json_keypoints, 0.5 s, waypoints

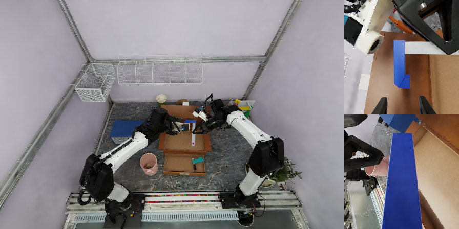R 308 -77 207, -8 78 -62, 55 -48 -68, 12. L 349 2 245, 51 -73 -45, -68 -2 -73, 37. Camera -115 52 888, 63 0 -77, -1 -100 -1
{"right": {"points": [317.5, -170.8, 281.3, 299.1, -69.2, 218.1, 316.5, -84.3, 196.6]}, "left": {"points": [287.3, 89.3, 299.0, 329.4, 1.1, 223.8, 367.8, 2.2, 265.3]}}

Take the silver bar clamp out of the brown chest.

{"right": {"points": [317.5, -170.8, 281.3, 302.3, -72.0, 214.2, 313.4, -81.6, 200.5]}, "left": {"points": [285.9, 90.5, 299.8, 326.7, 2.2, 224.1, 365.2, 2.6, 265.7]}}
